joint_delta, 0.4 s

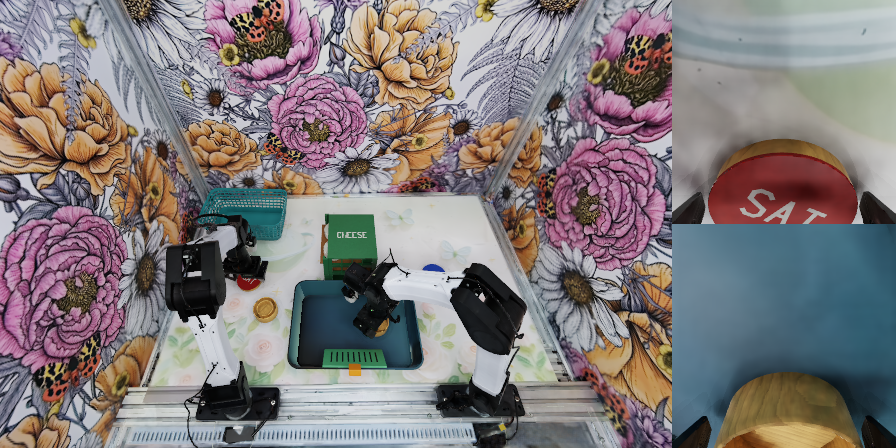R joints 50 108 67 -49 -1 0, 207 -58 24, -1 -1 -100, 76 -64 0, 89. L joints 7 117 77 -51 0 10, 361 345 18, -1 1 -100, -6 -100 -1, 93. Camera -133 47 886, 64 1 -77, -1 -100 -2

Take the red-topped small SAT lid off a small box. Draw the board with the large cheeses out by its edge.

R500485510474502501501 L500493505488500500501
